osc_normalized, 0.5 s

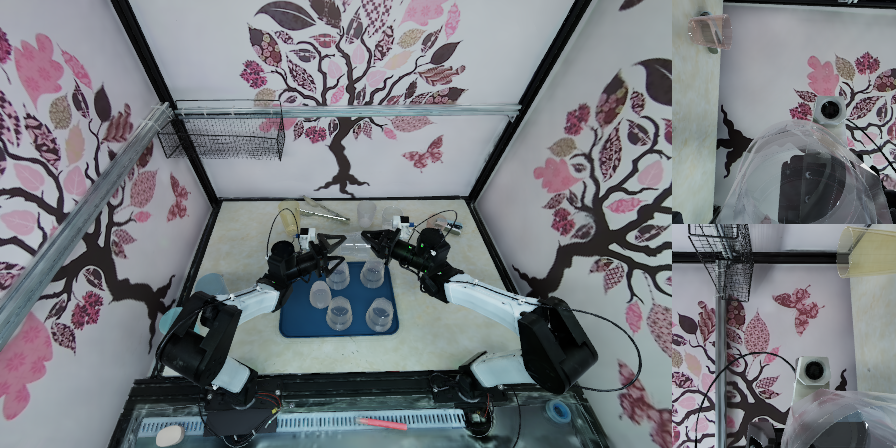R 341 -35 264, 55 83 -5, -1 -5 -100, 10. L 325 37 221, 44 -90 -4, 4 -2 100, 89. Camera -132 69 878, 64 -2 -76, -3 -100 1

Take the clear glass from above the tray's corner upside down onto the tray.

[0.000, 0.000, 0.000, 0.000, 0.000, 0.000, 1.00, -0.001, -0.002, 0.001, 0.008, 0.003, 0.003, -0.99]
